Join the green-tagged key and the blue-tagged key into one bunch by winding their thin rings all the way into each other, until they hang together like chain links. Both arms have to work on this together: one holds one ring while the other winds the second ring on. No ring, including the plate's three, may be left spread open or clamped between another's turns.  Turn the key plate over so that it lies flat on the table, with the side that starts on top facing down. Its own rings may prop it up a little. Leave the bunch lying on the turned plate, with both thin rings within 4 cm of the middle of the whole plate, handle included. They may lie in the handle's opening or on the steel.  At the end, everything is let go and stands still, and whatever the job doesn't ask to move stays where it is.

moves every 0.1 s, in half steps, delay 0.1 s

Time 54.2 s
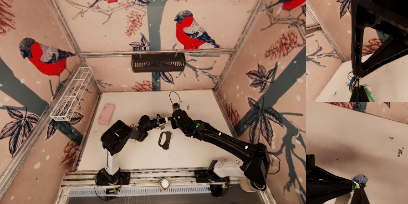C550 R533672358485565575596491527002 L529677360595492529529547417002

R503516488490500500499 L500512500
R502510492492500500499 L500508502
R501508494 L499506504
R501506496 L499502504
R500504498 L499500506
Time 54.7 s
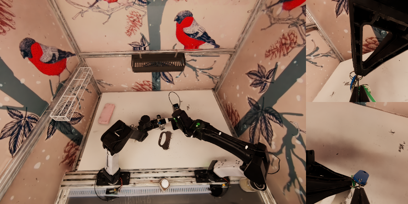C550 R533674356486568572596492527002 L529678359596495527526548416002

L497500505
L497498503
L497498503
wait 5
R500500500489500495499 L498496501510498502499
R500498502475502492499 L497496503521498505499
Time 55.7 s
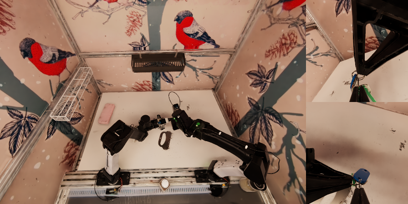C550 R533674356486569571596492527002 L529679359596495527526548416002

R500498500463502489499 L497494503531498507499
R503500497460502488499 L500494502535498510499
R505506487456502487499 L500496498537498511499
R506510483454502487499 L501500496536498513499
R507510481452502486499 L501500494536500513499
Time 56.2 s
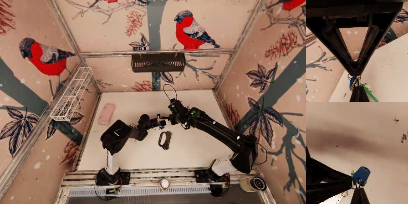C550 R532672359492583555596492527002 L528677361596494528526564427002

R509510480452502486499 L501500494538500513499
R509510478450502486499 L503498495538500513499
R509510478450502484499 L504498493538500513499
R512510476462500487499 L504498493526500510499
R513512472475498492499 L505500489515502508499
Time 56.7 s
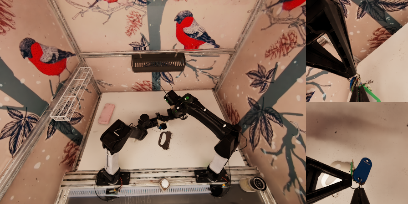C550 R531672361499595531596493526002 L528677362595493529523580445002

R513510472485498494499 L507498487507504504499
R511508478491498496499 L507496487
R509506481493498496499 L507496489
R508506483493498496499 L505496489
R508506485493498496499 L504494491
